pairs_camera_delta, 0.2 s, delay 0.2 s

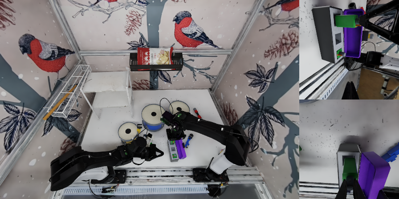R 155 256 786, 2 65 76, 99 -9 6, 11. L 72 321 720, 90 22 38, 43 -62 -66, 0. Camera 879, 0 -65 -76

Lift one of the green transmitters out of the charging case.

R: position x=-1 y=-2 z=+0 rotation rx=+0.5 ry=+0.0 rz=+0.3 grip=-11 | L: position x=+0 y=+0 z=+0 rotation rx=+0.0 ry=+0.1 rz=+0.0
